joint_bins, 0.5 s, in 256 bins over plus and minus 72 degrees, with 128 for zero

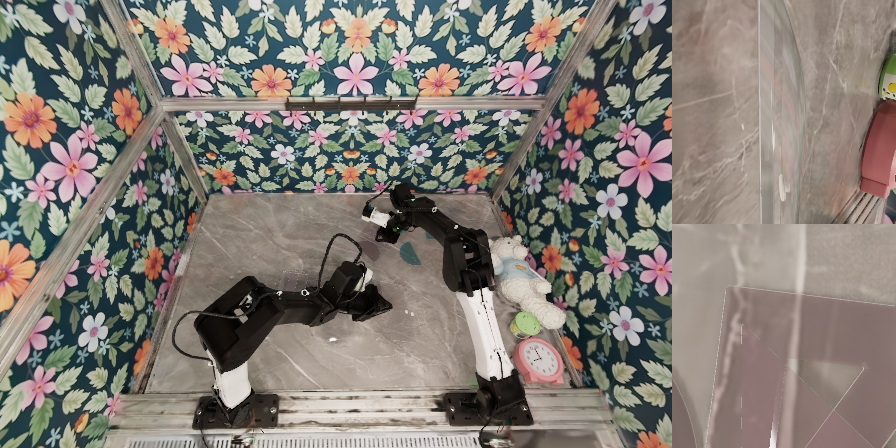R joints 16 147 123 -46 -19 -45, 532 -94 17, 22 41 -89, 90 -44 2, 26. L joints -48 103 47 21 32 -70, 235 -79 91, 8 -86 -51, 5 -51 86, 9. Camera -117 62 902, 62 0 -78, -1 -100 -1

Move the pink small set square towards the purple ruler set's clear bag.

128 128 128 128 127 128 24 128 128 127 129 128 128 192
